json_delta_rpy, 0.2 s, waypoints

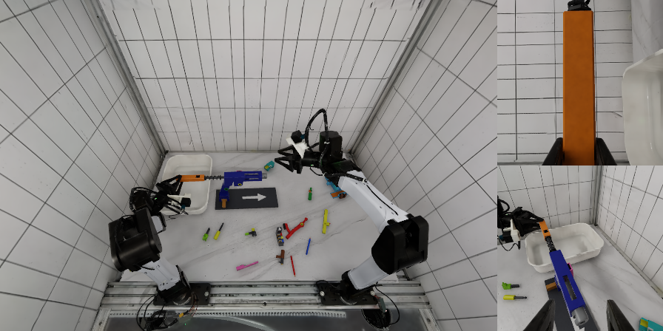R 401 -59 336, 37 89 -26, 92 -38 0, 41. L 396 356 193, 88 -47 -1, -1 1 -100, 22. Camera -120 61 893, 65 0 -76, 0 -100 0

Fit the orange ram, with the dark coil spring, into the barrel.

{"right": {"position": {"x": 0.0, "y": 0.0, "z": -0.1}}, "left": {"position": {"x": 2.0, "y": -12.0, "z": 0.0}, "rotation": {"roll": -0.1, "pitch": -0.2, "yaw": 0.9}, "grip": 0.00}}
